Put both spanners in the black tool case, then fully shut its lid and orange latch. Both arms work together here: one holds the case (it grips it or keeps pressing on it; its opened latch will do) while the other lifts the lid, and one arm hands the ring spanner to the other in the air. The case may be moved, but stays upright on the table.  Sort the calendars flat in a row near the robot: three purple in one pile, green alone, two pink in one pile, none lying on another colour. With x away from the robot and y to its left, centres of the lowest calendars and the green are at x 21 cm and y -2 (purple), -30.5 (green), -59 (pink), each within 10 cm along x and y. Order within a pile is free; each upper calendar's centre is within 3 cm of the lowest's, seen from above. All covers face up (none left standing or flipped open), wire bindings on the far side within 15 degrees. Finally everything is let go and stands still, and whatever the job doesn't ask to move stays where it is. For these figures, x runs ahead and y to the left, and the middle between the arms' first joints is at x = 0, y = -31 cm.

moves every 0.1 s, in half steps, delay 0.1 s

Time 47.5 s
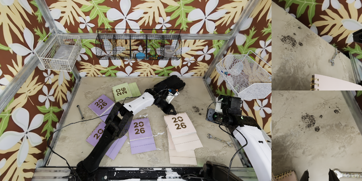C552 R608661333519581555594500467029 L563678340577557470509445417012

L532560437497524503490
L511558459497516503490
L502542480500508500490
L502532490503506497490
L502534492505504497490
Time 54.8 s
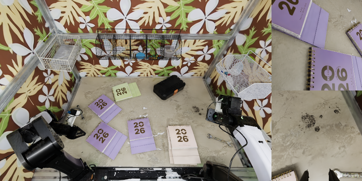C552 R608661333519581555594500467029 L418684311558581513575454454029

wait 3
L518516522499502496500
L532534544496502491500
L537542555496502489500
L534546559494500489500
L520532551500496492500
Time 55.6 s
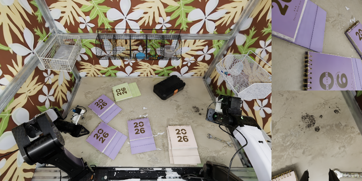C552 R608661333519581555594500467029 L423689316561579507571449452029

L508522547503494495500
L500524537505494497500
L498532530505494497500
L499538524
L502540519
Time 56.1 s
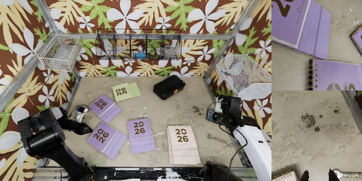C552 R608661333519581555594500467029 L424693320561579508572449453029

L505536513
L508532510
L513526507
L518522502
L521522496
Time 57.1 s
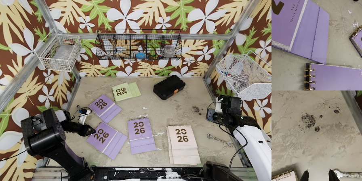C552 R608661333519581555594500467029 L429696319564576512571448453030

L503522495495502505500
L501522494495502505500
L501522494495502505500
L501522494495502505500
L501522494495502505500
L501522494495502505500
L501524494495502505490
L501524494495502505490
L501524494493502503490
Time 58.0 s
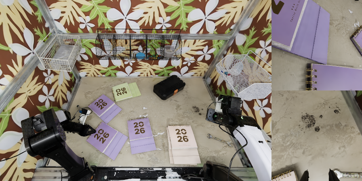C552 R608661333519581555594500467029 L429696319563577512571449452020

L501522494493500503495
L501520494494500501500
L501520494
L501520494494502501483
L501520494494502501483
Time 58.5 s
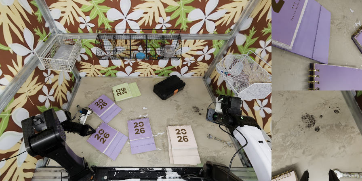C552 R608661333519581555594500467029 L429697319563576512572448453013

L501518494495502503488
L499516494495504503488
L497480493494504501488
L497442495492504498490
L497422495491504496490
L500408498493502492490
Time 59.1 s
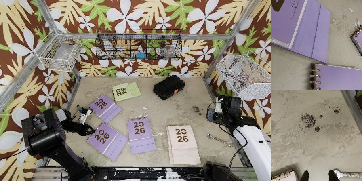C552 R608661333519581555594500467029 L428694319563578508571447454013

L507420495496500491490
L510436492496500491490
L512456490496498491490
L509464496500498492490
L506468501501498494490
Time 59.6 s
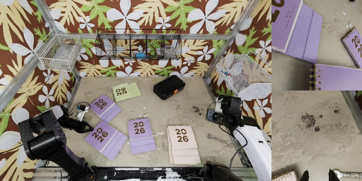C552 R608661333519581555594500467029 L428686318564577505570445455013

L505470505503498495490
L505472505503498495490
L503472507505498495490
L503474507505498495490
L503482505503498495490
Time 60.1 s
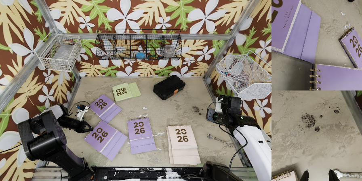C552 R608661333519581555594500467029 L428684318564577505570445455013

L505488503503498495490
L503494503
L501498504
L502500502
hold
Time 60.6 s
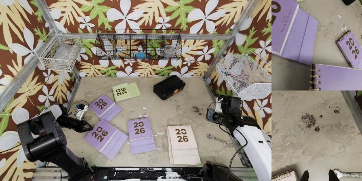C552 R608661333519581555594500467029 L429683318566575507569444455013

hold
hold
hold
L526486512497516497490
L551468521495534495490
L572470528495556495490
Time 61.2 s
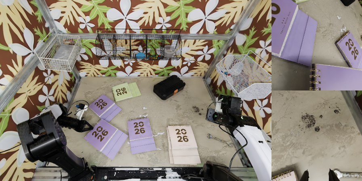C552 R608661333519581555594500467029 L431680321566575504567445450013

L583488522493568496490
L574506506492572498490
L560512498495574503490
L544512495498576508490
L536514493499578512490
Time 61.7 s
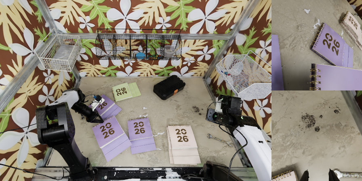C552 R608661333519581555594500467029 L446677331563575479536448423013

L528526492497576512490
L525538489494572511490
L511558486486560509490
L501572486481548510490
L492572482481532510490
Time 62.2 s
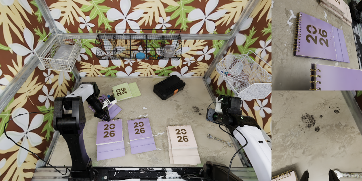C552 R608661333519581555594500467029 L454682335549577458504451413013

L488564479486522509490
L486554481492514509490
L487554483494510509490
L488558479492508509490
L488560479492508510490
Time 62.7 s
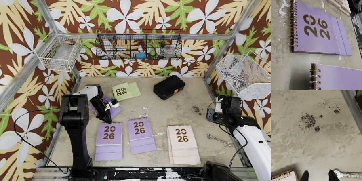C552 R608661333519581555594500467029 L454689335546576455499450414013

L488552479492508510490
L488540481492508510490
L488532481490508510490
L488528479490506510490
L489528477488506510490
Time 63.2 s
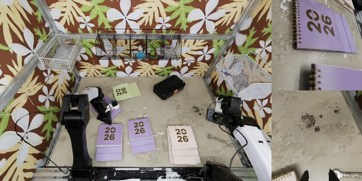C552 R608661333519581555594500467029 L454692335546577456499451413013

L489526477488506510490
L490522479488506508490
L493514486493504505490
L498504491
L499500496
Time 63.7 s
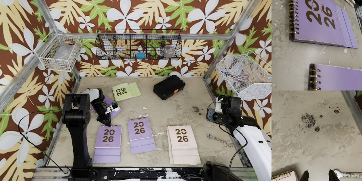C552 R608661333519581555594500467029 L452696333542577451498447415013

hold
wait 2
L500494500500500500514
L500492500500500500510
L500488502500500500508
L500484508
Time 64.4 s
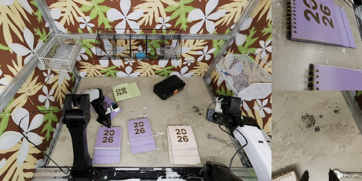C552 R608661333519581555594500467029 L452695332542576449498445417022

L501468515506500501500
L500452520510500500500
L493428531518496500500
L485408542529490500500
L448402571537464500500
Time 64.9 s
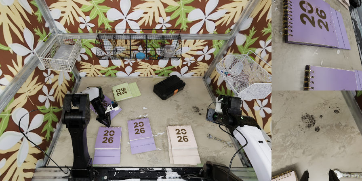C552 R608661333519581555594500467029 L452689333541576450498446416022

L414408598543440499500
L382438620542424497500
L374462630542420495500
L378478640546424494507
L380488648548426494507
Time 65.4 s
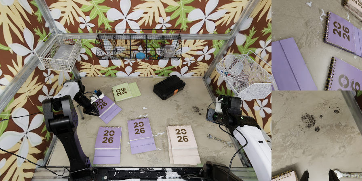C552 R608661333519581555594500467029 L430678347554583487536464414025

L380500650548428494500
L380510650548430494500
L397520635546444494500
L410526624544456495500
L433518602540470496500
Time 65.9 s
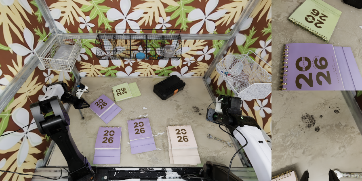C552 R608661333519581555594500467029 L411684362553582523567476430029

L449510585535478497500
L465494566531486500500
L475488552527490500500
L481488539520494500500
L483490533518496500500
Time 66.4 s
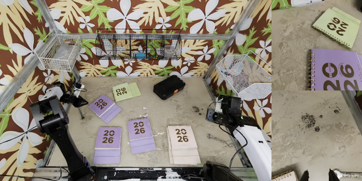C552 R608661333519581555594500467029 L407687368551579533572481434029

L483490531516496499500
L483490531518496500500
L484490527516496499500
L487494522512498501500
L495496513508500502500
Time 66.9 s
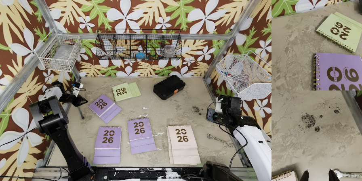C552 R608661333519581555594500467029 L405685371551577539574484434029

L498500508
hold
hold
hold
hold
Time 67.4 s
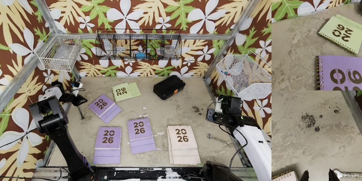C552 R608661333519581555594500467029 L404685372551576540574486434029

L514510509492498488500
L526518522487498475500
L534522534483496464500
L541518535480496459500
L549510531480496459500
L547502527482496459500
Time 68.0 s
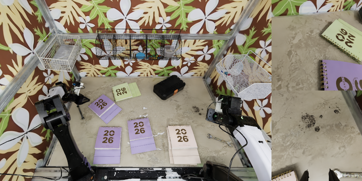C552 R608661333519581555594500467029 L408693379563569536571467438029

L543496519483496464500
L535496516484496468500
L527492508487496477500
L523490505490498481500
L518500500494498489500
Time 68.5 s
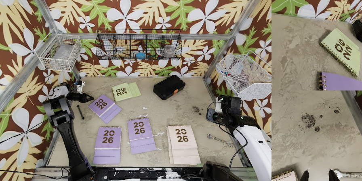C552 R608661333519581555594500467029 L413696382573560532566451443029

L512510501497500493500
L510522500
L508530500
L509530496
L509530494
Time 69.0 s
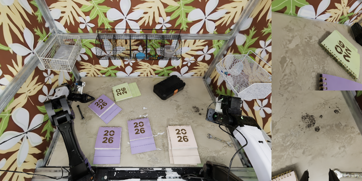C552 R608661333519581555594500467029 L413697383575558534565449443029

L513530488
L516532481491500502500
L520532476491500504500
L521530470488502510500
L521530470485502511500
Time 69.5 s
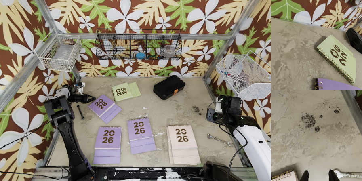C552 R608661333519581555594500467029 L416697383578551537562448441029

L521530470485502513500
L516530473484502515500
L511530478484502515500
L506530481484502515500
L504530480483502515500
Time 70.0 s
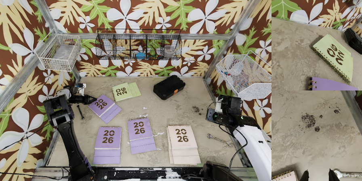C552 R608661333519581555594500467029 L418697381578550537561448441029

L504530480484502515500
L504530480484502515500
L504530480484502515500
L504530480484502515500
L504532480484502515491
L504534482484502515491
L504532480484502515490
L502530482485502513495
L502530482485502513500
